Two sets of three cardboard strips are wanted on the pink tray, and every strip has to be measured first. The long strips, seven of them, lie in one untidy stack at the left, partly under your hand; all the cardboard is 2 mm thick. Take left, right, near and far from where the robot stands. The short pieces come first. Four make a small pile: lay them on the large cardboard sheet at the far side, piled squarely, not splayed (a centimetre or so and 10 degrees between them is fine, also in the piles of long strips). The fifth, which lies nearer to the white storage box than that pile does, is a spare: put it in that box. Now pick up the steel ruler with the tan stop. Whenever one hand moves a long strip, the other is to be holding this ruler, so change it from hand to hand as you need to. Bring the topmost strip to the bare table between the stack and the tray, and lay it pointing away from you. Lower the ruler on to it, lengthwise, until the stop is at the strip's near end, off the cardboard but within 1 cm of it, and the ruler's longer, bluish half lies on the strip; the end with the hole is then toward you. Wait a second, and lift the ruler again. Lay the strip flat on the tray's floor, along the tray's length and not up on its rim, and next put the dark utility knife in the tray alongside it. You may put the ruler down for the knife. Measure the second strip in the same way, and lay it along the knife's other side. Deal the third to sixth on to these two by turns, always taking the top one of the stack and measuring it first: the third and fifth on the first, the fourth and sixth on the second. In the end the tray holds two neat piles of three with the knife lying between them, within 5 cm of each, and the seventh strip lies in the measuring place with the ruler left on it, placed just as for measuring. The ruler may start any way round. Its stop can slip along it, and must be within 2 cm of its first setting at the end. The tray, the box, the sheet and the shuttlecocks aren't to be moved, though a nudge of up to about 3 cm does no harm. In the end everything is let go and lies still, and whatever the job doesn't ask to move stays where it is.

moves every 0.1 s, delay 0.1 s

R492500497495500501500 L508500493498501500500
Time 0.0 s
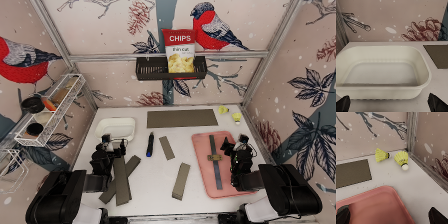C547 R592676361527517595596506472090 L424677362496521598600503504089

R485500495491500503500 L516500486495502500500
R466499489480500506487 L535499469489504500489
R454500484470502509487 L550498456485506500489
R446508477459504510482 L558505445479505501485
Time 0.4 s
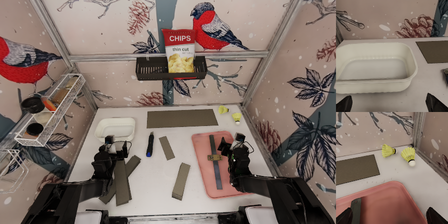C547 R583673360522525594597508476081 L433674356501524597600503498082

R449524467449506509489 L555520439472503502491
R449537458442507507485 L549532436466501505487
R447535452441507506490 L544528438466498507491
R444532448440507507484 L541521438470497508487
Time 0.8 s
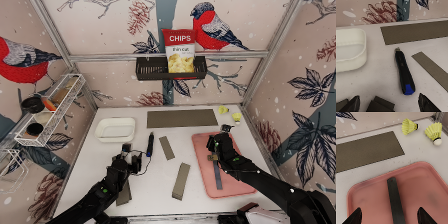C547 R562671359513557581597511477060 L459673338519543588598500479064

R446530445441507507489 L540517439473496509491
R453529444445507507485 L539516441476495510488
R459526444449507506490 L540516442477495510492
R464520450455505506489 L542512443479495508488
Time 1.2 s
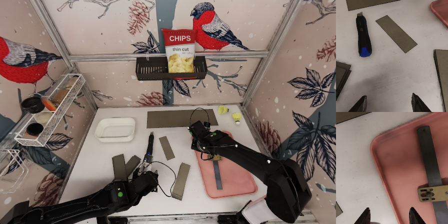C547 R541678350507590543596506472040 L481679317522568570595501469048

R466514456461504506493 L545508445480496506492
R474510463467503505492 L544508449481497506489
R480507468471502504495 L541511451480499506493
R484513473478502503500 L528518462484499505495
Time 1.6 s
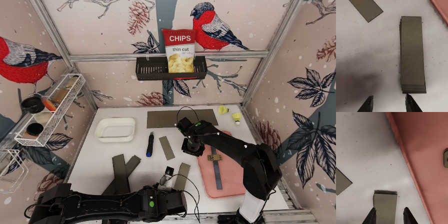C547 R529683342500600509595503468029 L500682299519582554594501466033

R486520476483501501500 L518524471488499504500
R492521481489501499500 L506524484493498503500
R496520485492501498500 L502519492496498502500
R500513490495501498500 L502509497
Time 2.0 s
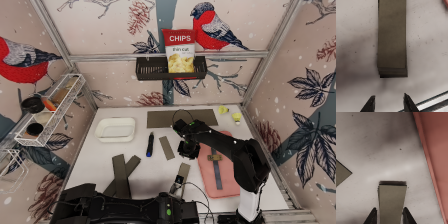C547 R524688338497600496594502467028 L507690291516588544594501465030

R502508493496501498500 L499505498
R502505494497500498500 L497505499
R503505493497500498500 L495505499
R504505493497500498500 L495505499500499503500
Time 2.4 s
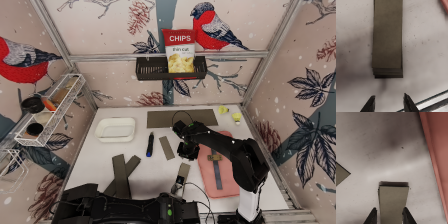C547 R523689338496600495594502466028 L508690290518588543594498466030

R504505492496500497500 L494505499500499503500
R503503494497500498500 L495504499500499503500
R503502494497500498500 L495502499
R502500495 L496501500
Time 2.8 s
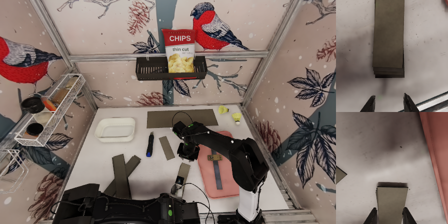C547 R524690337497600494594501466028 L507691290516589543594499466030

R502500496 L498500500
R501500498
hold
hold
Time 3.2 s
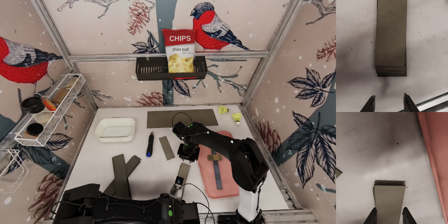C547 R524690336498600492594499466028 L507692290515589543594500467030

hold
hold
R499499501
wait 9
R501505507 L501506500
R503512514 L502513499
R503521514 L502519499
R503528511 L501523499
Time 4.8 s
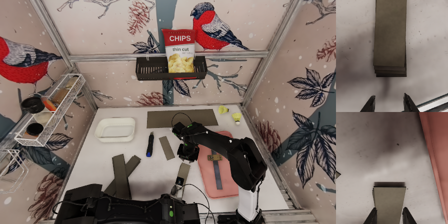C547 R524692336499600491594498466028 L507693290514589543594501466030

R503525508 L501519500
R504523504 L503514501
R503520504 L503511501
R504519503 L502511502
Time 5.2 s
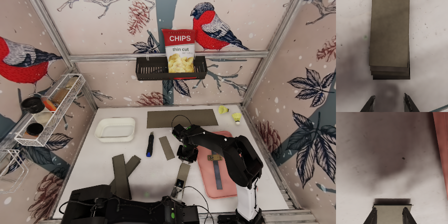C547 R524699338498600492594499466028 L507699289514589543594502466030

R503517500 L500513502
R503516496 L500513502
R500513490 L500512502
R499511483 L500510503
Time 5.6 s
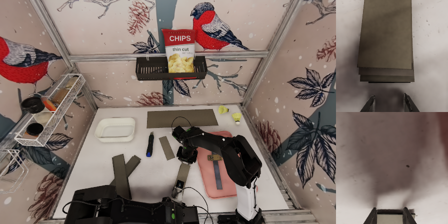C547 R523702338497600493594500466028 L508703289514589543594501466030

R497507478 L500507503
R496508472 L498507502
R495508469497500499500 L497507500
R496509468495500499500 L496507500
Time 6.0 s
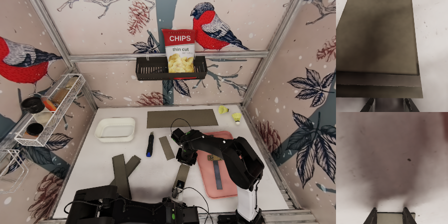C547 R522702336498600498594501466027 L509703290516588544594500466030

R499509473494500499500 L496507500
R501509478494500500500 L496507500
R505506487494500500500 L496507499
R508503495493500500500 L496507499
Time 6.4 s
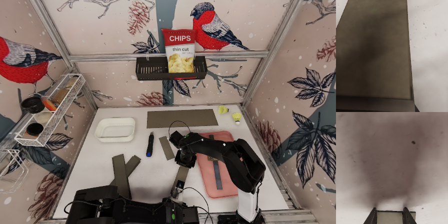C547 R521702334498600499594501466027 L509703290516588545594500466030

R511494503493503500500 L496507499
R513485510493505500500 L495507499
R514477513495509499500 L496507499
R514473513497511499500 L495507499
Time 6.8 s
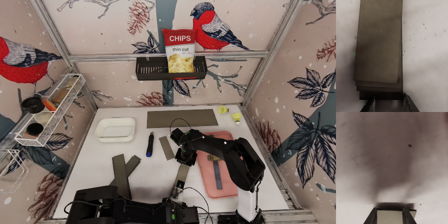C547 R522699336496600495593502462027 L509703290516588545594500466030

R527473506495506497500 L495499497498501502509
R540474501494502496500 L494492495498501502509
R565479493492491495513 L496485501501501501523
R581481488492481496513 L500477508504501499518
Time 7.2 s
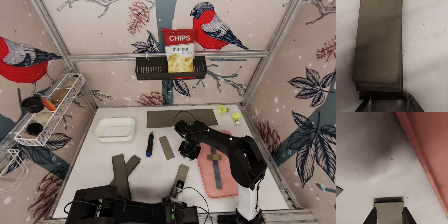C547 R530692340498600491590497456033 L508703290515588545594501466048

R586482483492474497516 L508475523510500496524
R585486480492470496509 L516474535515501493515
R571492482493470496510 L521477543518501491520
R560496483494472497506 L523482544518501490513
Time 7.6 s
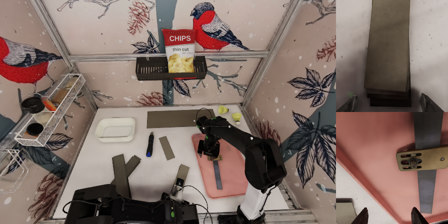C547 R556688338502599484596494474050 L509700297516583553594503467077

R539501487496478498500 L518493531514502492507
R523505490498485498500 L511506519509502495500
R512503493499490499500 L507509510506502497500
R507500496501494499500 L507505507504501497500
